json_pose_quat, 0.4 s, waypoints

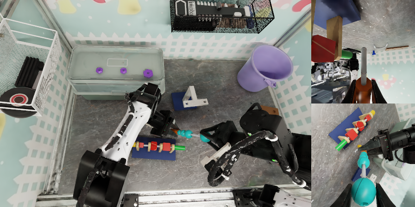R 220 -24 267, 33 51 -79, 58 56 60, 35. L 266 54 144, -30 -75 -59, 90 -43 9, 18. Camera 127 179 750, 40 -8 -91, -4 -100 7
{"right": {"position": [0.220, -0.024, 0.267], "rotation": [0.062, 0.349, 0.881, 0.314], "gripper": 0.035}, "left": {"position": [0.266, 0.054, 0.144], "rotation": [0.272, 0.765, 0.459, -0.360], "gripper": 0.018}}

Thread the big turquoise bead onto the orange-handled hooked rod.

{"right": {"position": [0.231, -0.005, 0.242], "rotation": [0.057, 0.350, 0.881, 0.312], "gripper": 0.000}, "left": {"position": [0.266, 0.053, 0.146], "rotation": [0.274, 0.760, 0.461, -0.367], "gripper": 0.000}}
